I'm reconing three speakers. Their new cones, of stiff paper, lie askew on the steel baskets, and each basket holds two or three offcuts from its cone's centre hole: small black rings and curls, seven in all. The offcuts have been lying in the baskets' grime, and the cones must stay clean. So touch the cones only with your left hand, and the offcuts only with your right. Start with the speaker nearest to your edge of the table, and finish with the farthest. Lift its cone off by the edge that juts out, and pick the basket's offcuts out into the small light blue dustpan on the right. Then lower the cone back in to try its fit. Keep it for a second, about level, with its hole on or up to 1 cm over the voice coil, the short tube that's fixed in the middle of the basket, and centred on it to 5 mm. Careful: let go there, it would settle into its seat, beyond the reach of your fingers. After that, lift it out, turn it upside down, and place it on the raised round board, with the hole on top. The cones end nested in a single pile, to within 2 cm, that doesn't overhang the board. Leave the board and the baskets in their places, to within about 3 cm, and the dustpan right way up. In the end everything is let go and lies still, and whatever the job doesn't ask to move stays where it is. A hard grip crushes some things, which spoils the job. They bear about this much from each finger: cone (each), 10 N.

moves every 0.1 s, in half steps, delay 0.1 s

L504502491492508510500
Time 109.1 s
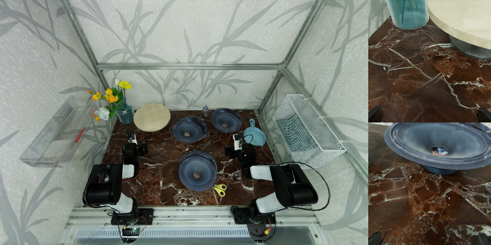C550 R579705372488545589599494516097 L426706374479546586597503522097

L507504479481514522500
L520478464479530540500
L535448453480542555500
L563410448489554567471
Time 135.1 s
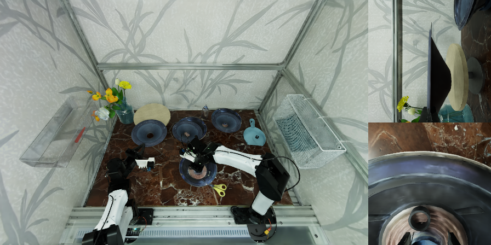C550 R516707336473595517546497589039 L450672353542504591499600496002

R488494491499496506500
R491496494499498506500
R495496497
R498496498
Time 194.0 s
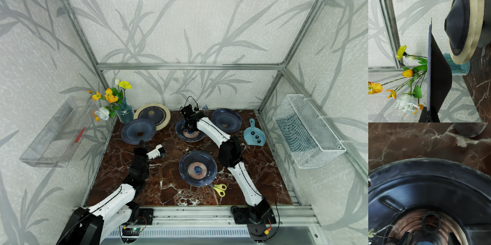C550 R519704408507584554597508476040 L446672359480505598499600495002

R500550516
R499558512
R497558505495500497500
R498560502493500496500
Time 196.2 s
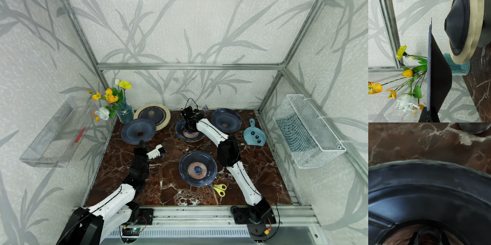C550 R520711410508585552597506475023 L446672359480505598499600495002

R507474489498502498500
R506454491502504500500
R501420488511504505500
R497384487521504509500
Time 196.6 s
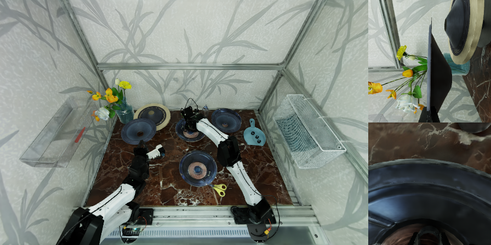C550 R520711410508585552597506475023 L446672359480505598499600495002

R511364468523500505500
R522354456528496504500
R558386435517492496500
R586418429511492488500
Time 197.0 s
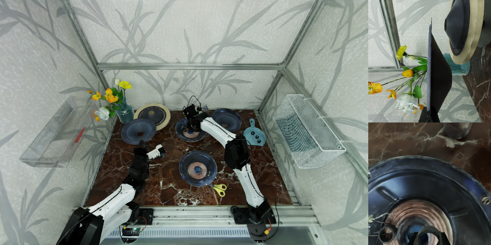C550 R525696400506583556597508477023 L446672359480505598499600495002

R612456429503494484500
R630482433498496481500
R648496443498500481500
R650500452498502483500
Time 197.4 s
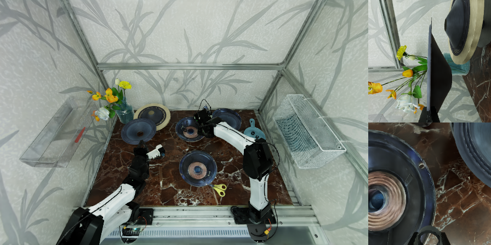C550 R545695385512585551598499479023 L446672359480505598499600495002

R650502460498504483500
R649504468497506485500
R650510478497508485500
R653514487497510485500
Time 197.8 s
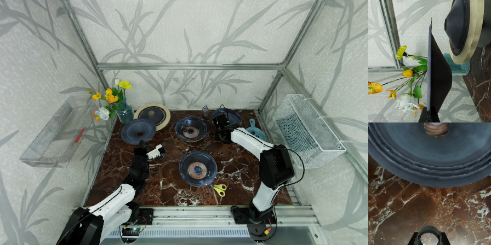C550 R571699377523586545596489472023 L446672359480505598499600495002

R649518505497512487500
R644520518497514487500
R630520533498512489500
R622530540494512488500
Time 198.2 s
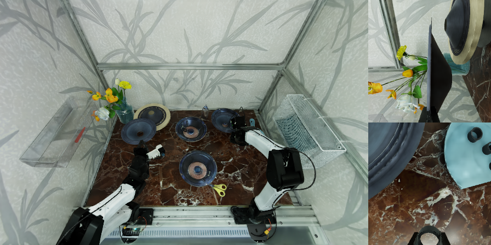C550 R599704377534586538590482460023 L446672359480505598499600495002

R606540548492508492500
R595534560495506493500
R576522574
R562520579504500499500
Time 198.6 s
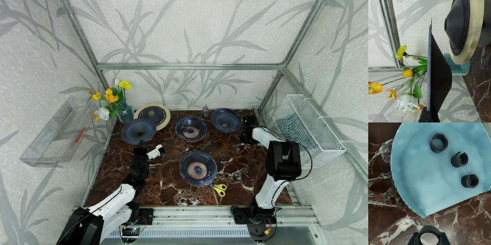C550 R614711382538587531587478456023 L446672359480505598499600495002

R549522574
R542526567
R534522551502498498500
R528520541
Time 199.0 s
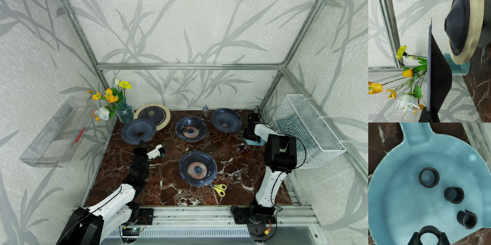C550 R621716391538587531587478455023 L446672359480505598499600495002

R519512527502500498500
R514506520
R509502516
R507500516
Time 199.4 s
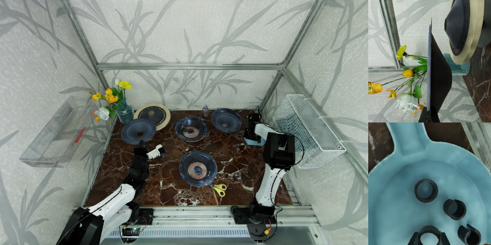C550 R623718392539587531586478455023 L446672359480505598499600495002

R507500514
R507500514
R506502512
R506500512
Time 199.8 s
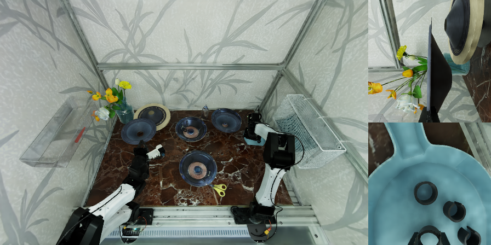C550 R623718393539586532586478455023 L446672359480505598499600495002

R502498509
R501498506
hold
hold
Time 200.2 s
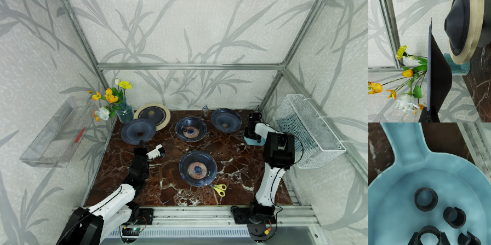C550 R624717394539586532586478455023 L446672359480505598499600495002

hold
hold
R500500500498500502514
R500500500498500502511
R500500498498500500506
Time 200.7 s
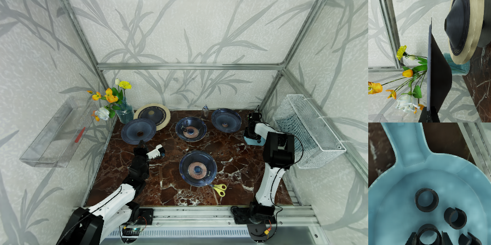C550 R624717395539586533586478455034 L446672359480505598499600495002

R499502494
R500504492
R500504492
R497500487496502501500
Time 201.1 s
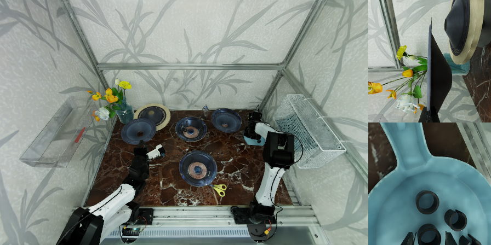C550 R624717395539586532587478455034 L446672359480505598499600495002

R494496480496504501500
R481484467496504501500
R469472456
R443454436497492505500
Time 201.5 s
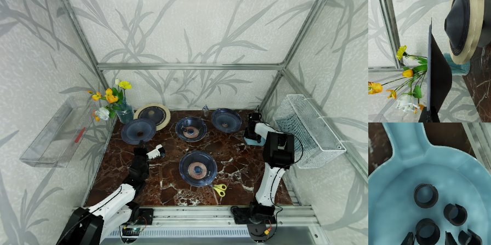C550 R623719390538588528586477455034 L446672359480505598499600495002

R415434430498476510500
R385426429496452518500
R362430428493430523500
R342440436492414525505
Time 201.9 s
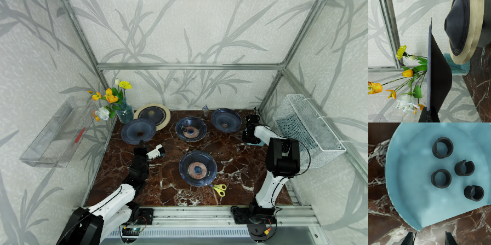C550 R609710380527591531594481472034 L446672359480505598499600495002

R328446443492404525505
R320450460497402522505
R318452470502404519500
R317454486507408516500
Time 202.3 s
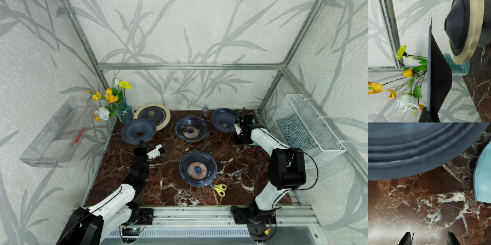C550 R582702374502593536598491518039 L446672359480505598499600495002

R318450500511410515500
R322440528517416514500
R324444547517422514500
R329462560516430512500
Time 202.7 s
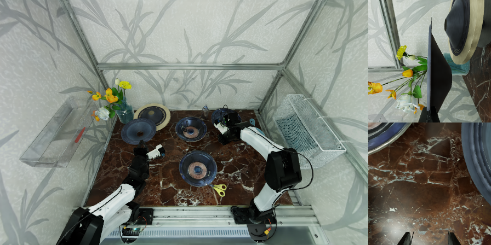C550 R554695377480590538581493558039 L446672359480505598499600495002

R335474561514434511500
R340482567514438511500
R343484569514442509500
R357498564510452508500
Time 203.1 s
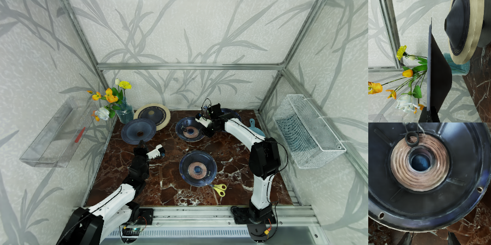C550 R526692393464586537558490581039 L446672359480505598499600495002

R371512555507458506500
R406538536500474502500
R435554526493484496500
R459562509489492495500
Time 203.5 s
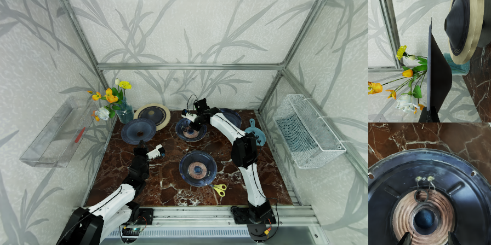C550 R513697401459585534548488587039 L446672359480505598499600495002

R469560503487496495500
R474540496490496498500
R473520500498496502500
R478504497
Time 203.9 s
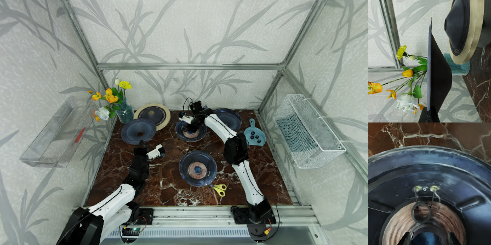C550 R510706403461587530547491588039 L446672359480505598499600495002

R480498498
R482496498
R482496498
R482496498
R482496498
R482498496
R488500497
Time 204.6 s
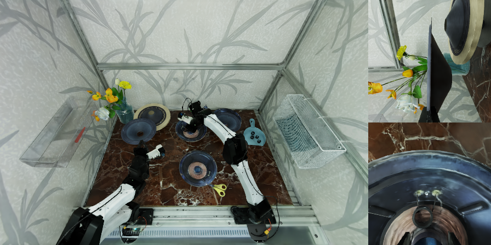C550 R508705403461587530546490588039 L446672359480505598499600495002

R494500499
R498500502
hold
hold
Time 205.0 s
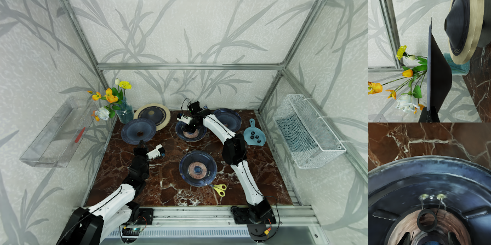C550 R507705403460587530545491589039 L446672359480505598499600495002

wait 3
R500502502
R497504505502502500500
R493508505
R489510504
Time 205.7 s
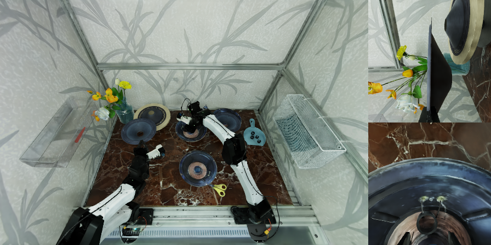C550 R507706403459586530545490589039 L446672359480505598499600495002

R487520503
R485532501
R486532499497500497500
R488524499
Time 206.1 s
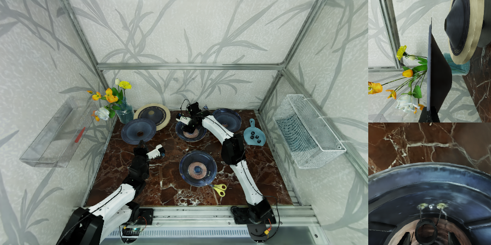C550 R505710404459586530545491589039 L446672359480505598499600495002

R494510501
hold
R499498496498502498495
R499498496498502498495
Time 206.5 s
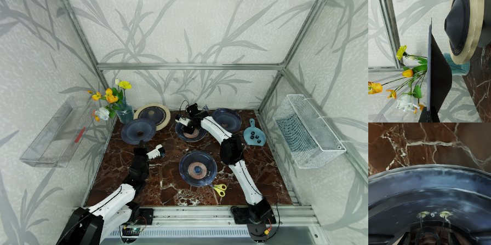C550 R504711405459586530545491589037 L446672359480505598499600495002

R499500496498500498492
R501500494498500498492
R501502494498500498492
R503502497498502498492
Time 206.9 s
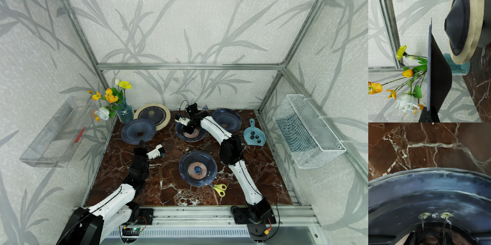C550 R504711404459586529545491589027 L446672359480505598499600495002

R502502498498502498492
R502502500500502500492
R502502500500500500492
R502502500500500500495
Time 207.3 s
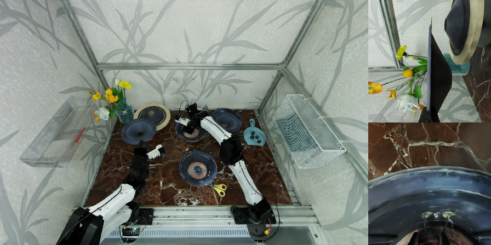C550 R504711404459587529545492589023 L446672359480505598499600495002

R502502500500500500495
R502502500500500500506
hold
hold
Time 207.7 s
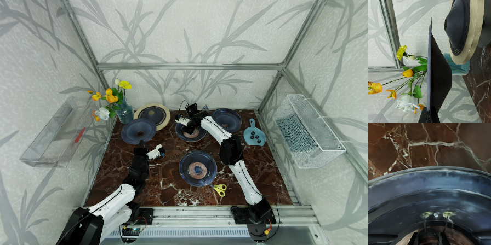C550 R504711404459587529545492589023 L446672359480505598499600495002

hold
R505498495498500498500
R509496488495500497500
R511476486
R514456483497498497500
R523420489504502501500
R527384500517504508500
R556364488519514506500
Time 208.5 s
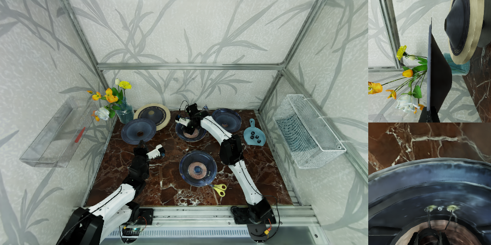C550 R506710401461588526545493589023 L446672359480505598499600495002

R578350483523522505500
R618372467520538500500
R640402460517546496500
R656442445512552492500
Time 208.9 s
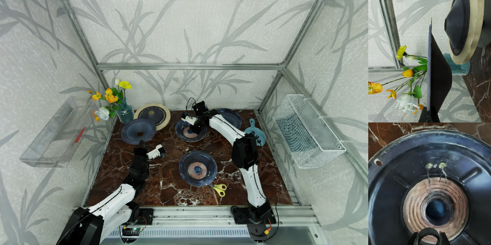C550 R522695391467588534556489582023 L446672359480505598499600495002

R658462445512556490500
R661472450512560490500
R663472459516562491500
R667476478520568494500
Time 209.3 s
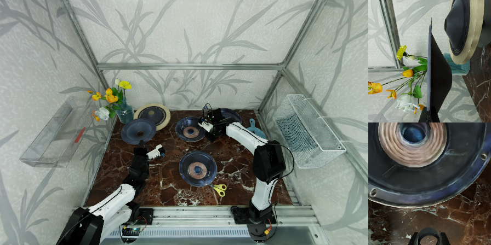C550 R548696378485591539575485564023 L446672359480505598499600495002

R673482487522570495500
R674492508525574497500
R675498523527576498500
R672504536531576501500
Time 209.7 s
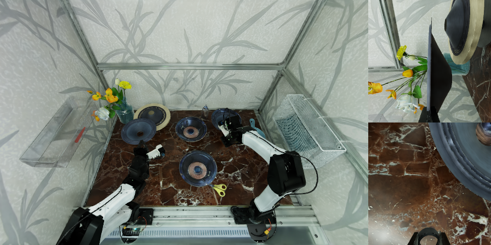C550 R576700374504589545592480532023 L446672359480505598499600495002

R668504544533574501500
R658506546534568502500
R647508547533562501500
R624522548526544502500
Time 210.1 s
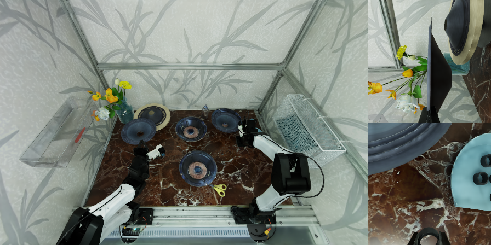C550 R605706378522584549597479491023 L446672359480505598499600495002

R606532548520530500500
R581532549515516499500
R565532549513508499500
R545522545509502498500
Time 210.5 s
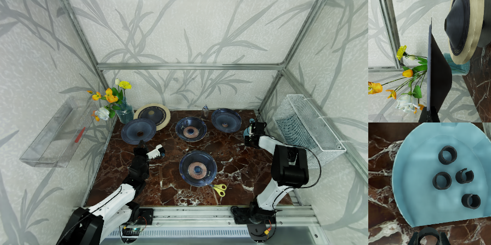C550 R618717381528584547596480479023 L446672359480505598499600495002

R537508545509500498500
R527490543511500498500
R521486533509500498500
R515486524506500499500
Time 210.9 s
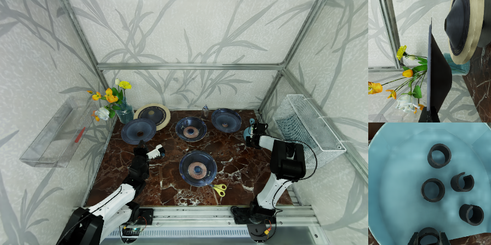C550 R621719383528583547595480478023 L446672359480505598499600495002

R512486521
R512486521
R510486519
R510484519
R510486519
R509486516
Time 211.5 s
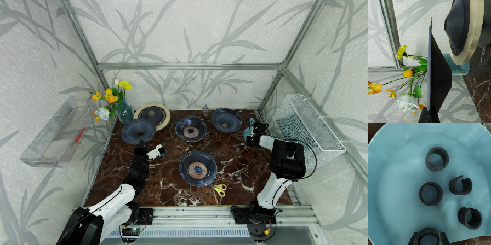C550 R622718385529583548595480477023 L446672359480505598499600495002

R504488511
R501492506
R499496504
hold
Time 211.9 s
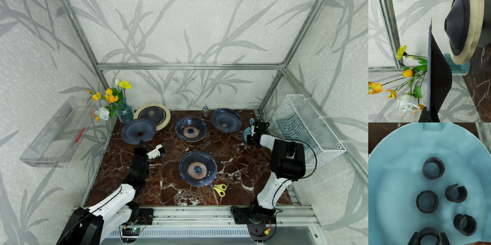C550 R622718386528582549595480478023 L446672359480505598499600495002

hold
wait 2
R500500500500500498514 L525492510504514499500
R500500500500500498511 L547484517511530498500
R500500500500500500507 L584482529515556499500
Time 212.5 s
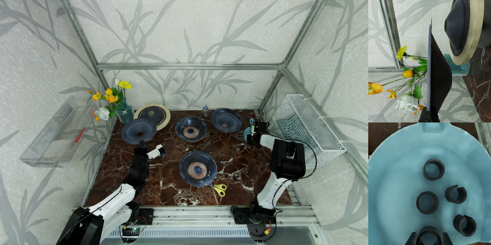C550 R622717386528582549595480478034 L448673360484504599500600495002

L609478537516576500500
R498498491 L624486542516588502500
R495498485496502499500 L634488544516596502500
R489488467496500501500 L641490548516602500500
